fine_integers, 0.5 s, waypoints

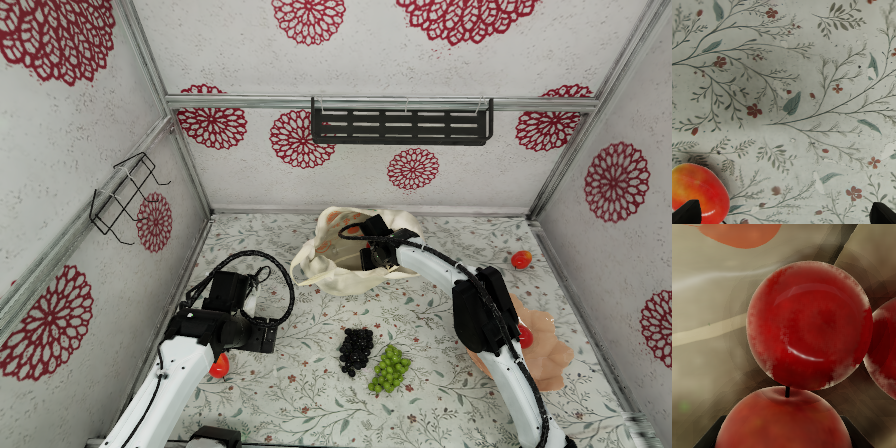R 518 -16 27, 48 7 -87, 16 -99 0, 58. L 233 282 133, 42 -4 -91, -10 -99 0, 93. Camera -96 73 818, 70 3 -71, 4 -100 -1
51757,-1622,2697,-29957,-2446,-7788,5774,23259,28174,13287,30404,-1519,6769,9256

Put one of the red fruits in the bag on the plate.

49502,-947,10487,-29695,-2889,-7966,1806,23291,28170,13302,30413,-1529,6778,9340
